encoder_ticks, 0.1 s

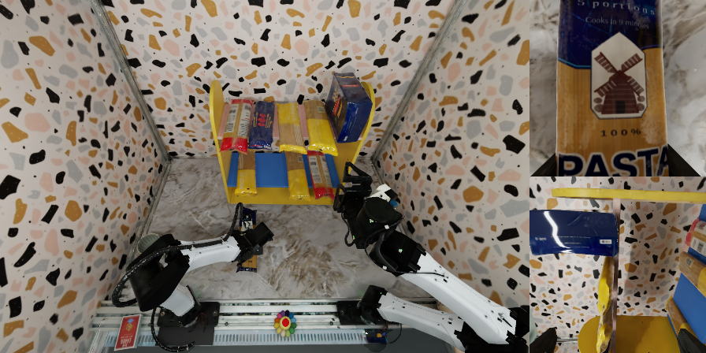R joints 47 50 57 -7 47 90, 277 -181 400, 100 1 -1, -1 -2 -100, 94. L joints -52 87 44 -28 -24 -50, 238 115 36, 50 4 -87, 4 -100 -2, 70. Camera -126 59 880, 65 -2 -76, -1 -100 1
2588,2622,2691,1967,2585,3067,94,1458,3042,2544,1725,1770,1482,70

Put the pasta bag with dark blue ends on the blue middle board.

2587,2623,2695,1971,2584,3067,95,1348,2976,2582,1625,1723,1396,29
